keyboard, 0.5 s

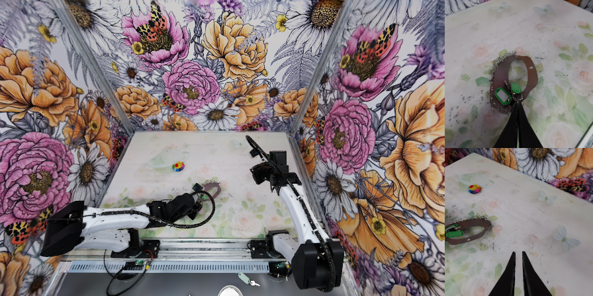R 143 686 446, -41 67 61, 83 0 56, 11. L -114 786 334, 45 67 59, 78 1 -62, 2. Camera 875, 0 76 65, 100 0 0

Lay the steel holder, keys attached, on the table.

R> x1 L> d1 f31 w6 x2
